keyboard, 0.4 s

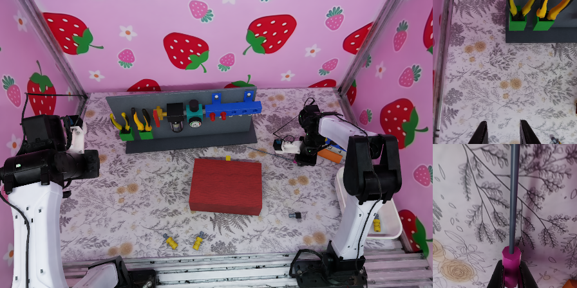R 319 853 478, 1 100 2, 30 -2 95, 15. L -327 613 335, -6 86 50, 100 2 10, 30. Camera 874, 1 84 55, 100 -1 0

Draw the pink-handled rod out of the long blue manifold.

R> f1 s1 x5 L> d1 w1
